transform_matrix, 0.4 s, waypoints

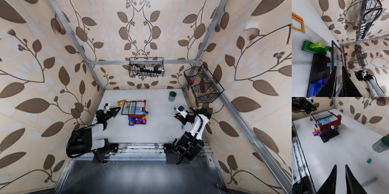R 212 -307 214, 51 65 -56, 79 -61 0, 20. L 321 214 168, 73 -67 -12, -9 -27 96, 12. Camera -140 -64 896, 64 2 -77, 1 -100 -2
right matrix: 0.346 0.790 0.507 0.212 0.443 -0.614 0.654 -0.307 0.827 -0.002 -0.562 0.214; gripper: 0.020
left matrix: 0.677 -0.085 0.731 0.321 0.691 -0.268 -0.671 0.214 0.253 0.960 -0.122 0.168; gripper: 0.012

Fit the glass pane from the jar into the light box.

right matrix: 0.344 0.790 0.507 0.212 0.441 -0.613 0.656 -0.307 0.829 -0.002 -0.559 0.214
left matrix: 0.725 0.019 0.689 0.324 0.576 -0.566 -0.590 0.231 0.378 0.824 -0.421 0.160
